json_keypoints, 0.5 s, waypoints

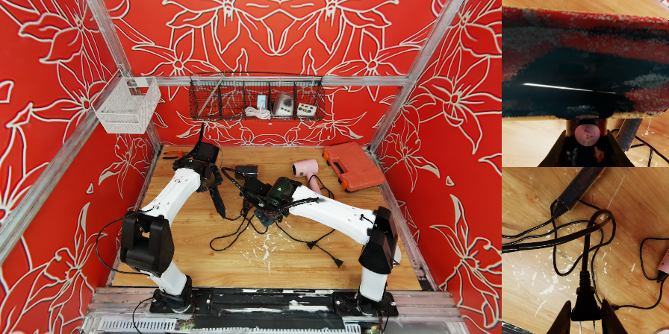R 246 9 175, 37 0 -93, 58 -78 23, 27. L 382 236 168, 47 4 -88, 41 -90 17, 34. Camera -151 65 889, 65 1 -76, 1 -100 -1
{"right": {"points": [200.7, 8.9, 286.0, 232.1, 26.9, 169.2, 259.1, -9.7, 180.2]}, "left": {"points": [326.0, 230.6, 273.9, 392.8, 211.4, 172.4, 370.9, 259.9, 163.2]}}

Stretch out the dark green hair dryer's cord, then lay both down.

{"right": {"points": [250.2, -147.6, 353.9, 310.6, -145.5, 249.8, 324.8, -155.4, 259.7]}, "left": {"points": [278.3, 230.5, 359.5, 345.7, 226.1, 259.8, 338.1, 244.1, 255.9]}}
